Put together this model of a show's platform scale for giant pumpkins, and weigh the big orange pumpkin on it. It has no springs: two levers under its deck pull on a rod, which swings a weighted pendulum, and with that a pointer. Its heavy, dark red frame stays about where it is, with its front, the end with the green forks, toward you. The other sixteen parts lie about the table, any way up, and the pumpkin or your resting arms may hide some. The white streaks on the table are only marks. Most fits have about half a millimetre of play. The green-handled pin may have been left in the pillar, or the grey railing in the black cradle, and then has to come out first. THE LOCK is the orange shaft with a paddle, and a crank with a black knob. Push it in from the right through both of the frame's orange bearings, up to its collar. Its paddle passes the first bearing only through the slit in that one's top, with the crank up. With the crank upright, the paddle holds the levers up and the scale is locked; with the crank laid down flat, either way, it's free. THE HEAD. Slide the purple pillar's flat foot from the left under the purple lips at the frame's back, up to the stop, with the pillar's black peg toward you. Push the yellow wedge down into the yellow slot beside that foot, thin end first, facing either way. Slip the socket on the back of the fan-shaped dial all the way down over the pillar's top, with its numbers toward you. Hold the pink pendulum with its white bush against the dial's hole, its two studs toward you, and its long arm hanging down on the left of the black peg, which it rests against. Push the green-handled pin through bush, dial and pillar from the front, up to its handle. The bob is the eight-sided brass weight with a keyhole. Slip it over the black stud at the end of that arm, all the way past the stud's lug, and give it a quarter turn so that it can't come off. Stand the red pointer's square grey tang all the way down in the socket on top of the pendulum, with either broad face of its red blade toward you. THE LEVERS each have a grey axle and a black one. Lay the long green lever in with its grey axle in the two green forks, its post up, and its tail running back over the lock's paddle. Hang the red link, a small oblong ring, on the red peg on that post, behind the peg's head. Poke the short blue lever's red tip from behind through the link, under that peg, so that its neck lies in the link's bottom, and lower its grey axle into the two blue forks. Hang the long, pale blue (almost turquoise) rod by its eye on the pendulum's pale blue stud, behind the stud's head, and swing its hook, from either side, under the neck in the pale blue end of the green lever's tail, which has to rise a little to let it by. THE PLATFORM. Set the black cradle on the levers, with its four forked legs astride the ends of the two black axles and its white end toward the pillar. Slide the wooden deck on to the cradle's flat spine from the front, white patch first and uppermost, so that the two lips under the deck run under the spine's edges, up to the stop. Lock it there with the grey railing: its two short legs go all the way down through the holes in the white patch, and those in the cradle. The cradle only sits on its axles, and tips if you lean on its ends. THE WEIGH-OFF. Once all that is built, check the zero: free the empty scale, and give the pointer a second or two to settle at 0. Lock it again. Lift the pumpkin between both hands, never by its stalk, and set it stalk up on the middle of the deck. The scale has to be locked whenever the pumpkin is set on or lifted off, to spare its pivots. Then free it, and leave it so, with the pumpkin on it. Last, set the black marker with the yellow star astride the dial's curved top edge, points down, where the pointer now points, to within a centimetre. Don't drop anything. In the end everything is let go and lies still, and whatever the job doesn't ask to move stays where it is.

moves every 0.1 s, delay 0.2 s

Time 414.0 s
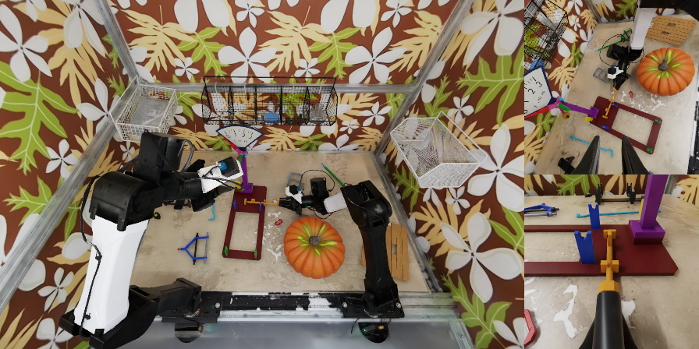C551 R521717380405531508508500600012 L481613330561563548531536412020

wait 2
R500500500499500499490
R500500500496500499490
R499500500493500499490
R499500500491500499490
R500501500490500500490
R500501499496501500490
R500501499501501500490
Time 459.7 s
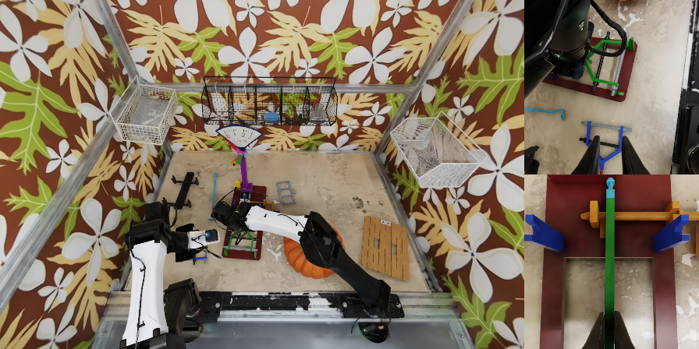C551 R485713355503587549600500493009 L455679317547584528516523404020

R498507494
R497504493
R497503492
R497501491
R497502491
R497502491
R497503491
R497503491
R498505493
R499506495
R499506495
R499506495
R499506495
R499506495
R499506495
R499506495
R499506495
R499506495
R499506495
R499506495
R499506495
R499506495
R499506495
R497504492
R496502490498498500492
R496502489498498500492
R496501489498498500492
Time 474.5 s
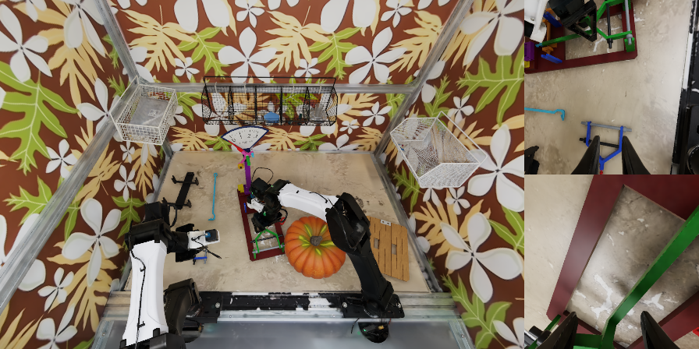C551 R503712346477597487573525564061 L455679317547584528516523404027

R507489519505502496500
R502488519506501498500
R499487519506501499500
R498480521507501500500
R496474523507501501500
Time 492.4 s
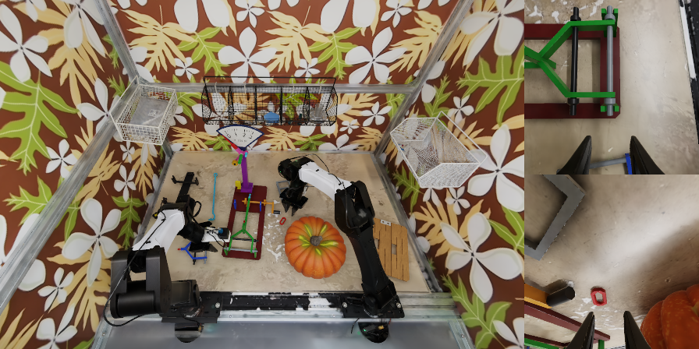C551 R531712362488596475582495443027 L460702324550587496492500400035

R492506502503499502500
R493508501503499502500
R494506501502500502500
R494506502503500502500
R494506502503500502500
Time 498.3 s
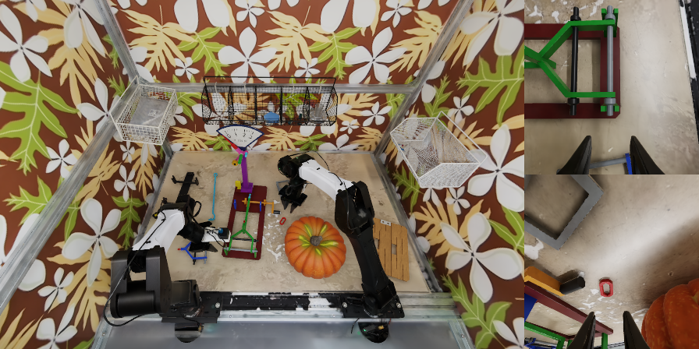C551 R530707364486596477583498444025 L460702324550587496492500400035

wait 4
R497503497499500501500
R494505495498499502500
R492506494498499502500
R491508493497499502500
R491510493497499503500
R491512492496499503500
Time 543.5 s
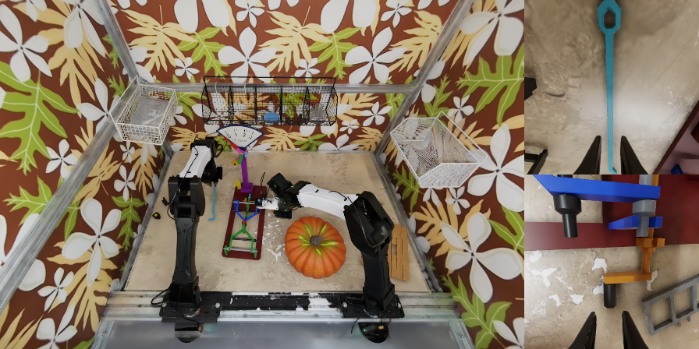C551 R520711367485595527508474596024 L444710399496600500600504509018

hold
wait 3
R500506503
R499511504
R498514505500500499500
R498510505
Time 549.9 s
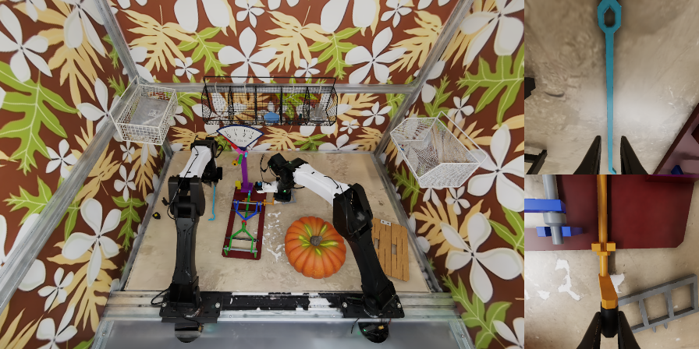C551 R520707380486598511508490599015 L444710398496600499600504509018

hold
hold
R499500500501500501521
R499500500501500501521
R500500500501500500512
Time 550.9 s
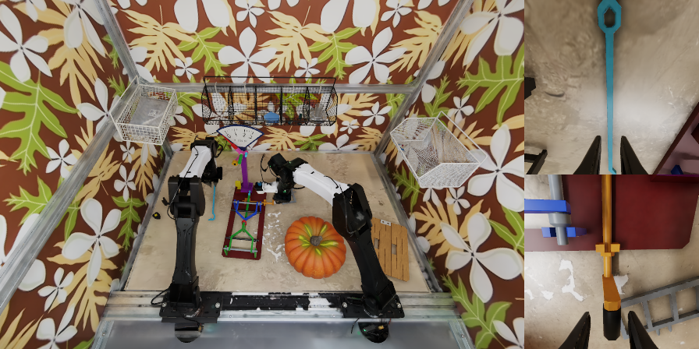C551 R520708379485599509508492599034 L444710398496600499600504509018

R500496502
R500496502
R500497501
R501497501
R500497501
R500497501
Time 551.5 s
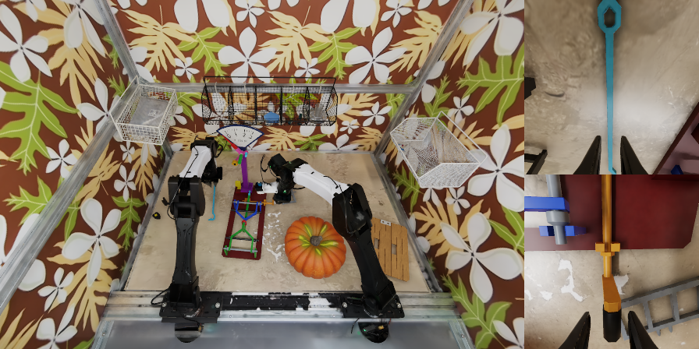C551 R520708380486598510508491599034 L444710398496600499600504509018

R500497501
R500497501
R500497500
R499497500
R499497500
R501488499 L498500501500500500509
R502479499 L496499501500499500509
R501470500501500502500 L496499501500499500505
R501465501502501503500 L496499502
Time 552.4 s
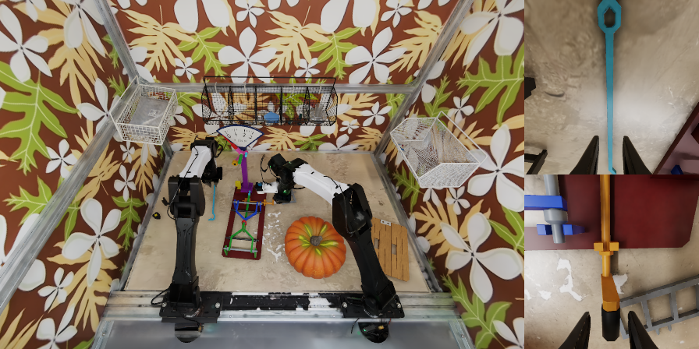C551 R521708380486599510508491599034 L444710398496600499600504509026

R500469501501503508500 L497499502
R500476501499505512500 L498499502
R498480503497508518500 L498499502
R495484503496509522500 L498499502
R491484505496509526500 L498499502
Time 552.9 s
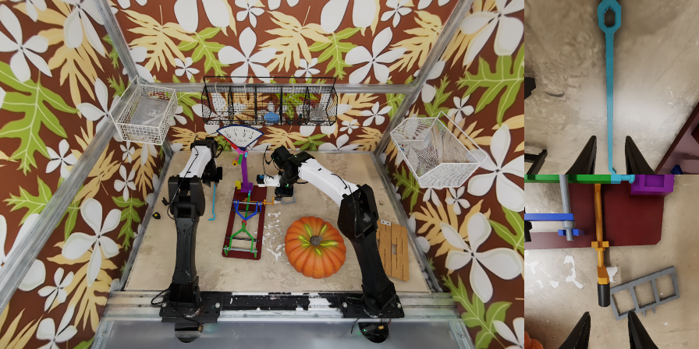C551 R521696381478597514513489598034 L444710398496600499600504509026

R486482506497508528500 L499499502
R483478509498507530500 L498500502
R482475510498506531500
R482474510498505532500 L499502500
R482473510498504532500 L499503499
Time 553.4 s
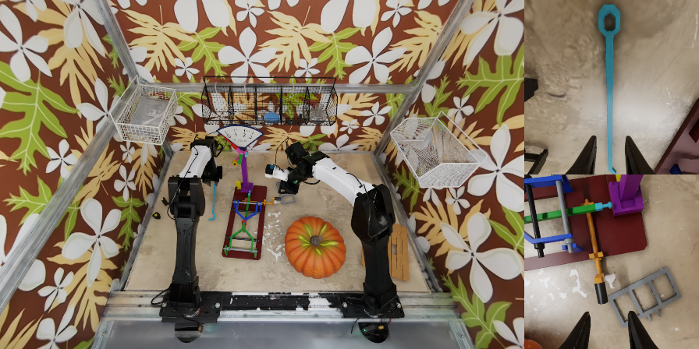C551 R521691383454588515528499596034 L444709399497600501600503509026

R482472510498502532500 L499503499
R482469511498501533500 L499503499
R482467511498499533500 L499503499
R484467510498497532500 L500503499
R485471507499496525500 L500503499
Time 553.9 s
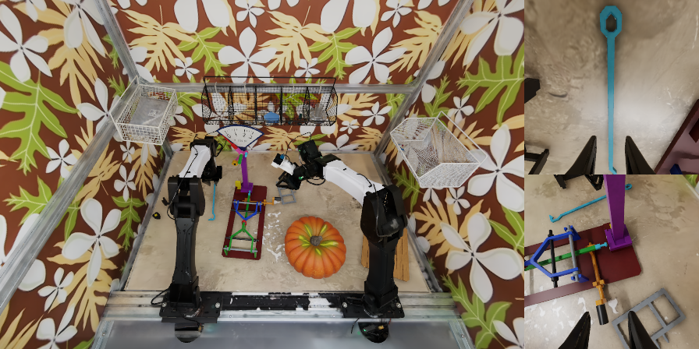C551 R518684387429568516533513593034 L444709399497600501599503510026

R487474504500495522500 L500503499
R488478502500495519500 L500503499
R491482502499495517500 L500503499
R493483503500495516500 L500502499
R494486503500496513500 L500502499
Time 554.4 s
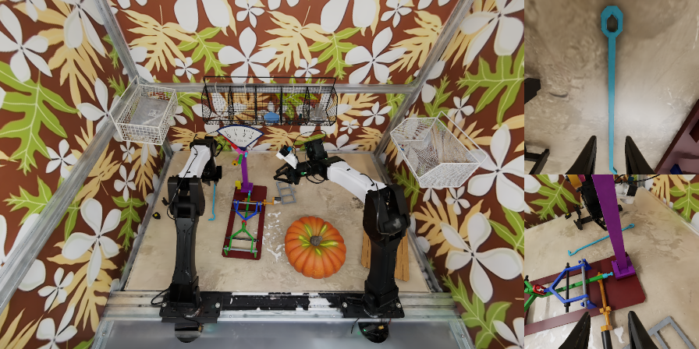C551 R515676389414550514528521594034 L444709399497600501599503510026

R495490502500496512500 L500502499
R495492501499495511500 L500502500
R495493502499495511500 L500502500
R496495502499496509500 L500502500
R497500501499496506500 L500502500
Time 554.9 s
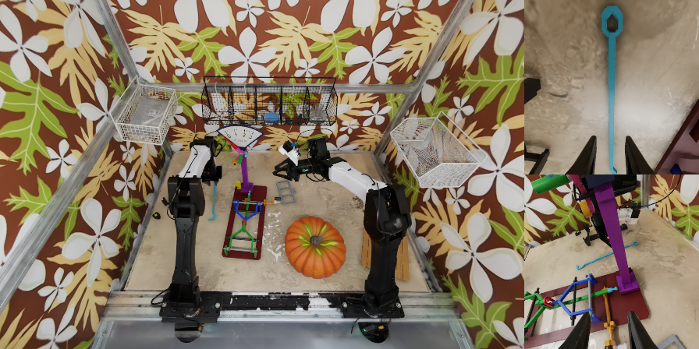C551 R514671390409540513524524594034 L444709399497600501599503510026

R498505500499497504500 L501502500
R498507500498497503500 L501502500
R499508501499498502500 L500502500
R499508501498498502500 L500502500
R499509501
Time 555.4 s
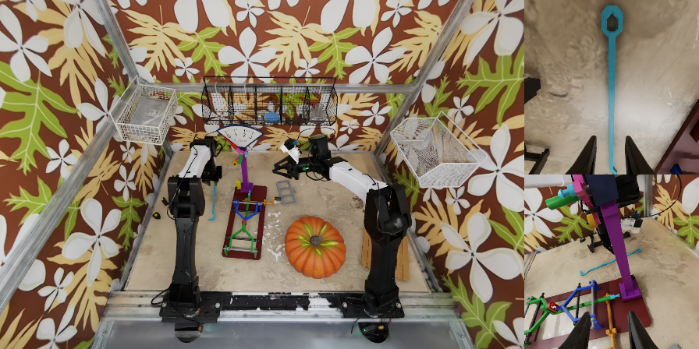C551 R513668391407535511521524595034 L444709399497600500599503510026

R499510501
R499509500
R500505500
hold
hold
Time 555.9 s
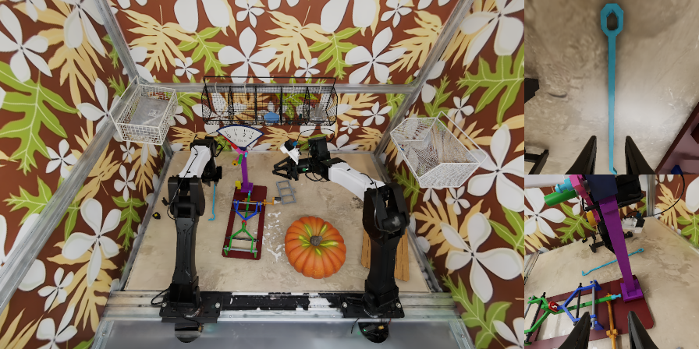C551 R513671391406534509519526595034 L444709399497600500599503510026

hold
L500508500
L500514499
L500518498
L500517500
L500512504
L500511504
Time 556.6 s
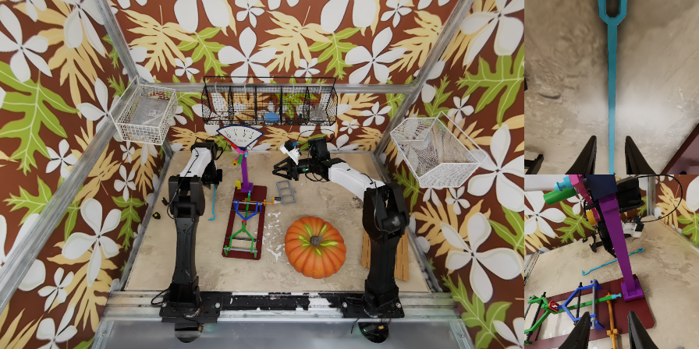C551 R513671391406534509519526595034 L444714397496600497599504509026

L500511503
L500509502
L500509502
L499510501
L499511501
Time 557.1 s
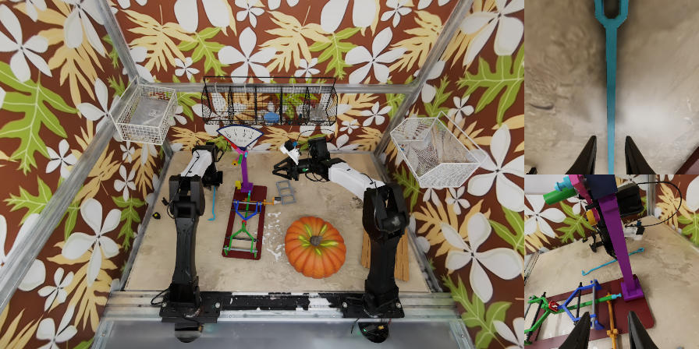C551 R513671391406534509519526595034 L444717398496600499599504509026

L500508500
L500506501
L499505500
L499505499
L500505499
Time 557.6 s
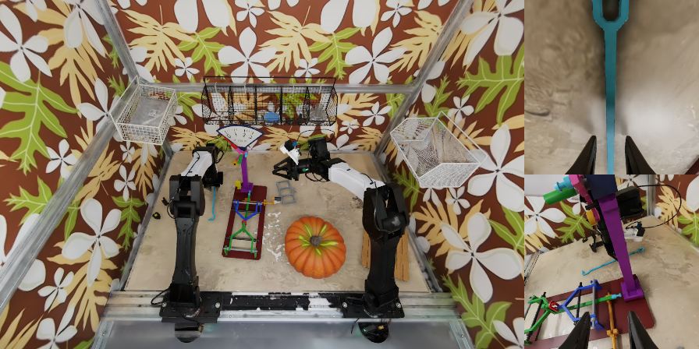C551 R513671391406534509519526595034 L444718398497600500599504509026

L500505499
L499502500
L499501500
hold
L500501499499500500473
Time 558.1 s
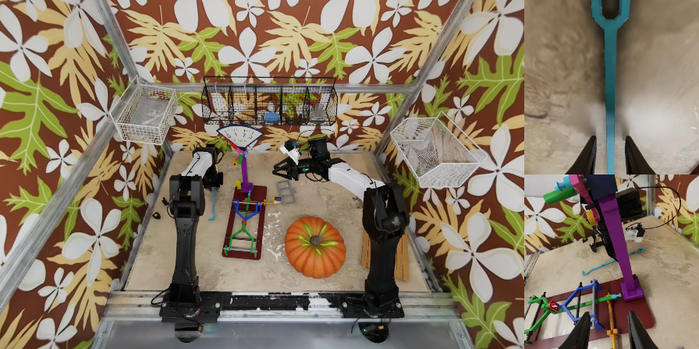C551 R513671391406534509519527595035 L444719398497600500599504509026

L500499500500500500473
L500499501500500500490
L500499501500500500495
L500499501500500500495
L500499501500500500495
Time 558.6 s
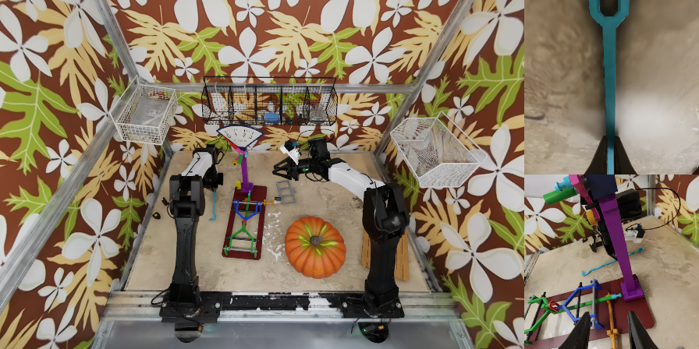C551 R513671391406534509519527595035 L444720398497600499599503509006

hold
hold
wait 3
L500491500
L499484500
L499477499
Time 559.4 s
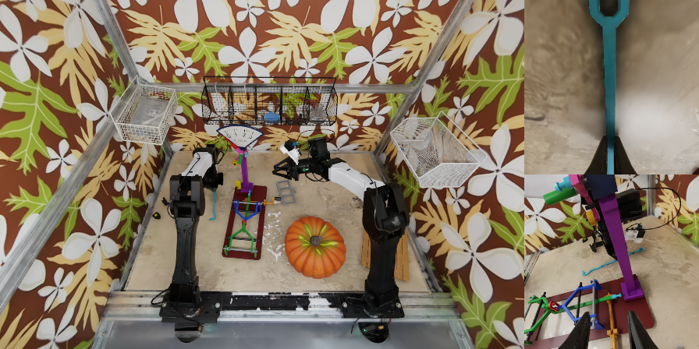C551 R513671391406534509519527595035 L444720398497600499599503509006

L499474498
L499470495
L498466495
L496464494505501499495
L495463494510501499495
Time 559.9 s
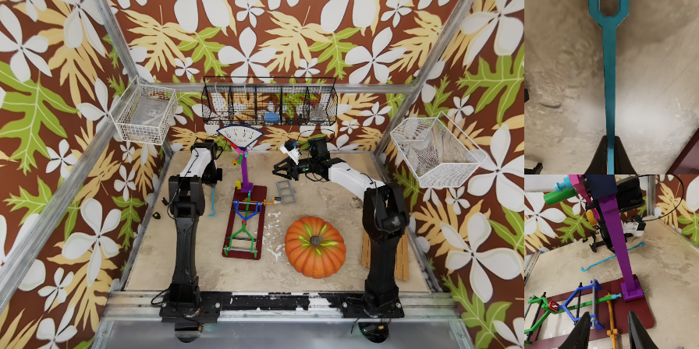C551 R513671391406534509519527595035 L444711400497600501599503510006

L495457491517502499495
L496444498526502498495
L499436502533502498495
L500435504536502498495
L505440500536502498495
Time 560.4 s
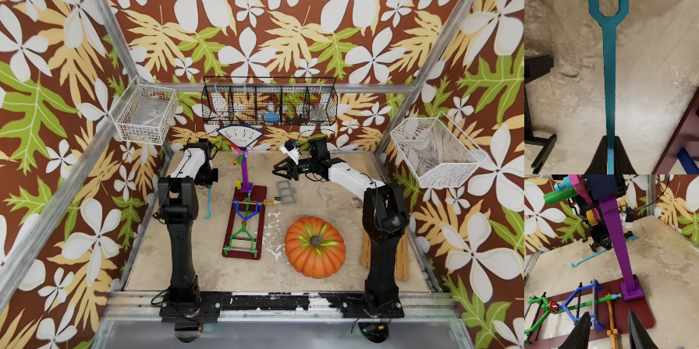C551 R513671391406534509519527595035 L441701392498599512600501510006

L509443498535503498495
L512445494535503498495
L515444493535503498495
L518444489536502497495
L522443488536502497495
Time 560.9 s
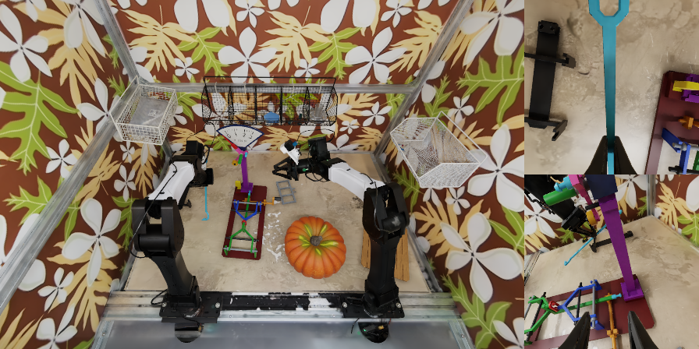C551 R513671391406534509519527595035 L442685384500590544600496508006

L525445486536502497495
L525445485536501496495
L526448484536500496495
L526449484535499496495
L528450485535498496495
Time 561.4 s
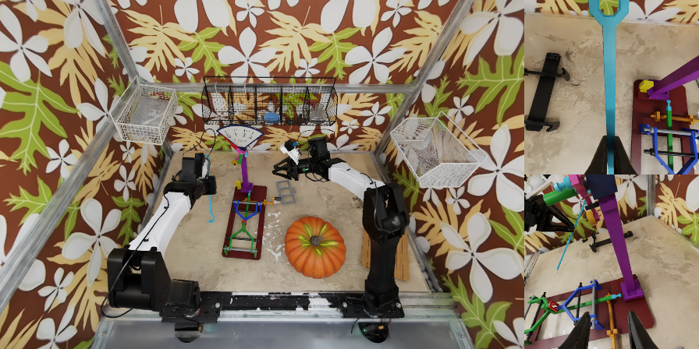C551 R513671391406534509519527595035 L452672373505570571600492500006

L529452486535497495495
L518461493528496495495
L515463495527495495495
L516463495528495494495
L518466492527496495495
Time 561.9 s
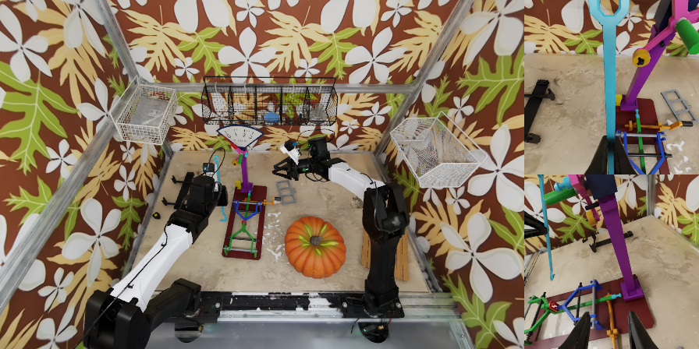C551 R513671391406534509519526595035 L463663367508547588599491495006

L516465493525497494495
L509464497523495493495
L508467498521496493495
L509471497520496493495
L510473496519497494495
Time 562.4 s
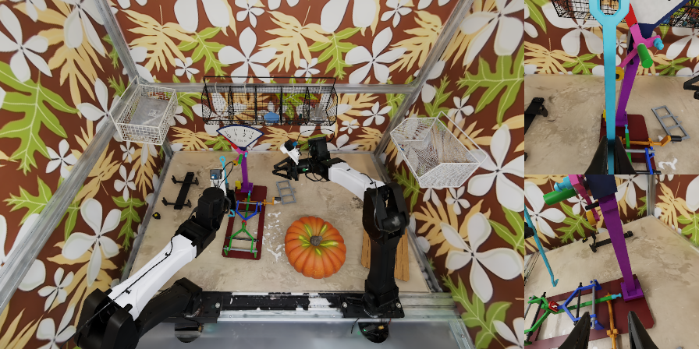C551 R513671391406534509519526595035 L471660365510530595599492493006

L511476496519497494495
L510478498518498495495
L510479498517498495495
L509478498517498495495
L512477498516498494495
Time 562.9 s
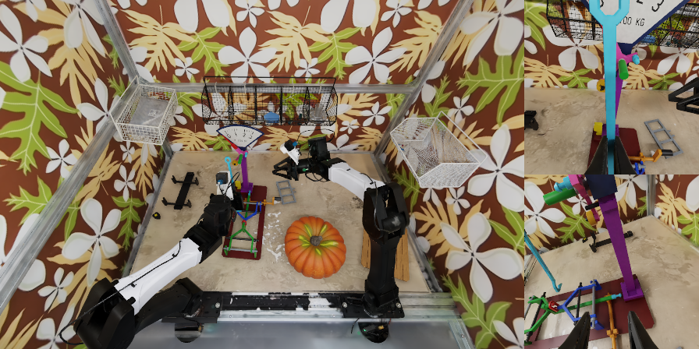C551 R513671391406534509519526595035 L477658364510517598599491492006

L514479498514498494495
L519480499512498494495
L520481501510498495495
L519479502509498494495
L516474502509498493495
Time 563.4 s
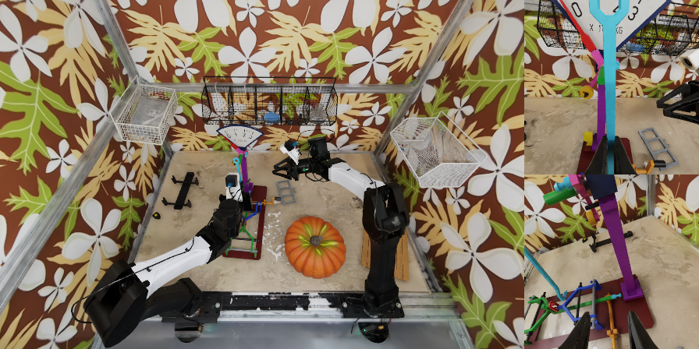C551 R513671391406534509519526595035 L485659365510510599599492490006

L509471500510498492495
L507474500509498493495
L506477501508498493495
L507479502507499494495
L507479501507499494495
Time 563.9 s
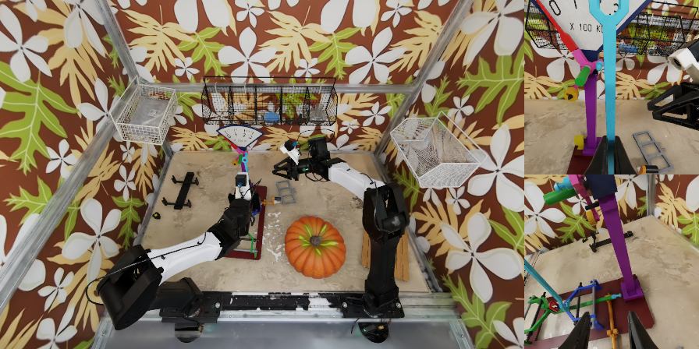C551 R513671391406534509519526595035 L490658367509508599599492491006

L507479500507499494495
L508479500507499494495
L507480500507499494495
L504479499507500494495
L501479498507500494495
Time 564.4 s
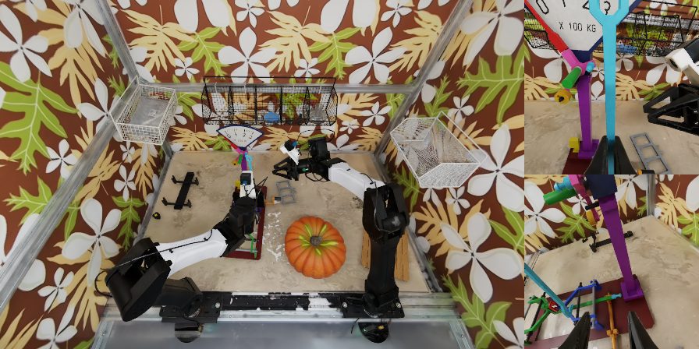C551 R513671391406534509519526595035 L494658369509508599599492492006

L500479497507500494495
L500479497506500494495
L500480497506500494495
L500480497506500494495
L500481497506500494495
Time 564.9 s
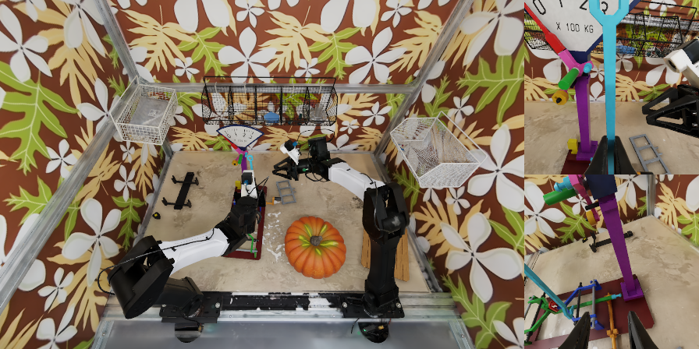C551 R513671391406534509519526595035 L494657369509507599599492492006

L500484497505500495495
L499487497503500497495
L498491498
L499496499
hold
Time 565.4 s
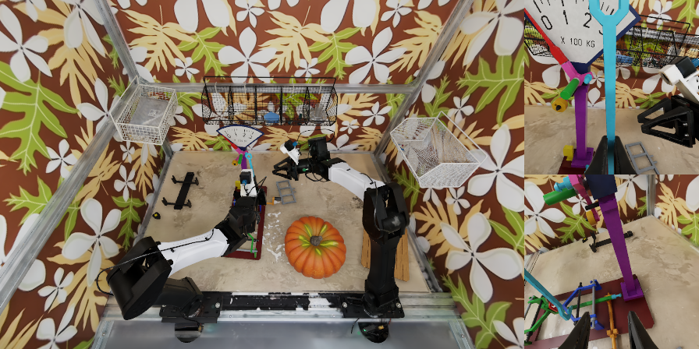C551 R513671391406534509519526595035 L494652368509501600599487491006

L500505500
L501505500
L501505501
L501504500
L500504500
L501504500
L500504500
L500504500
L500503500
L500503500
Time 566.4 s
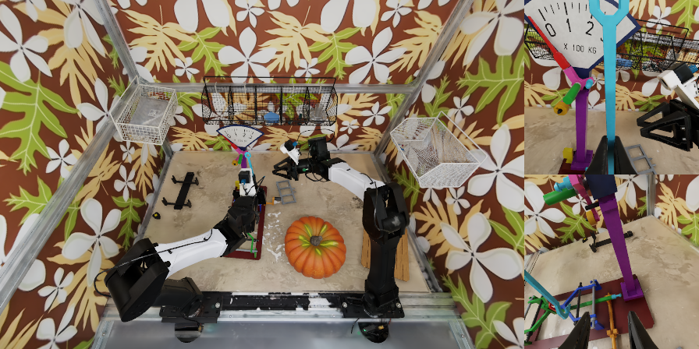C551 R513671391406534509519526595035 L494652368509501600599487491006

L500502500
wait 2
L496510508
L492518516501500500495
L491522519
L491522518
L495513512503503498495
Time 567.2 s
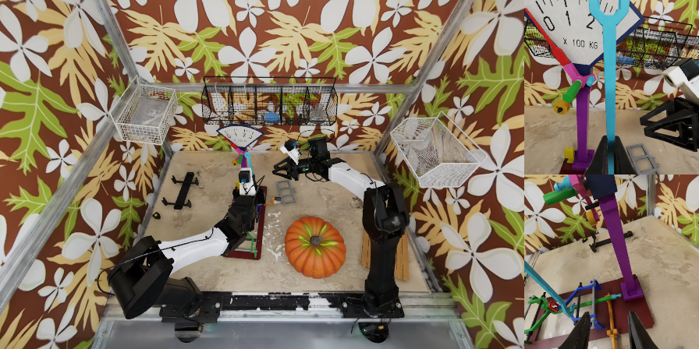C551 R513671391406534509519526595035 L492657372507503600599489493006

L497506510504503497495
L497505508504503497495
L497506508503502498495
L496507507503502498495
L496508507502502498495
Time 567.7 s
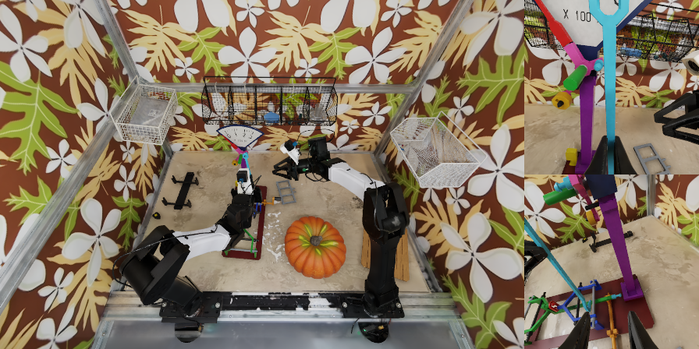C551 R513671391406534509519526595035 L491662376509502600599488491006

L495509507502502498495
L495508507502501498495
L496509507
L496509507502501498495
L497509507502502498495
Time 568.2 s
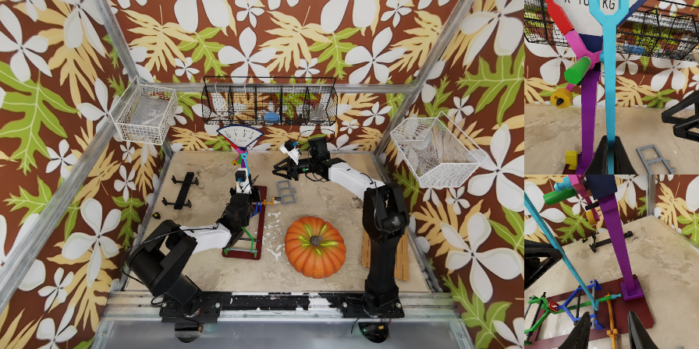C551 R513671391406534509519526595035 L489665379510502600599488491006

L497509507502501498495
L499508506502501498495
L500509506
L499507506502501498495
L499505507503501498495
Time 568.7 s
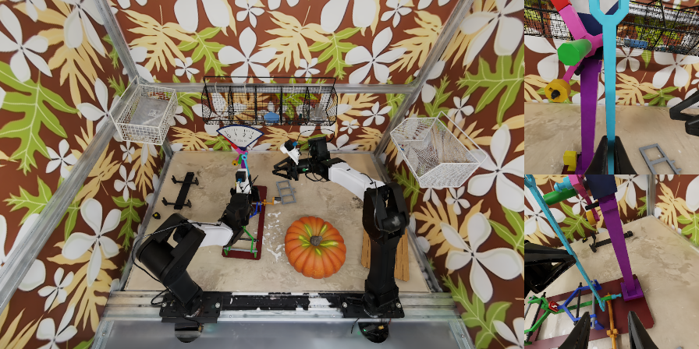C551 R513671391406534509519526595035 L489670382511503599599488490006

L499502506503500498495
L500501506503500497495
L500500506503500497495
L500499506504500497495
L500496506504500497495
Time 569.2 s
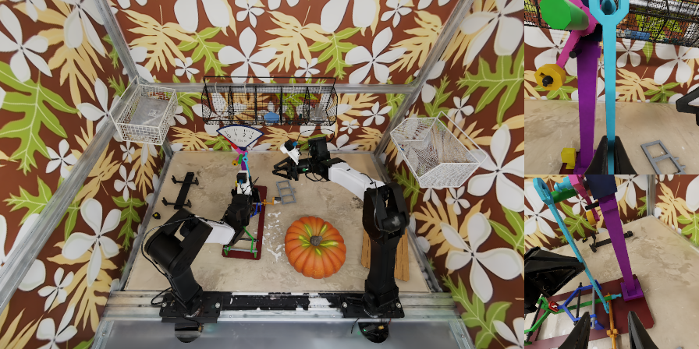C551 R513671391406534509519526595035 L490674384511504599599489490006

L499493505504500497495
L499490504504500497495
L499491504504500497495
L499492504503500497495
L499492504503500497495
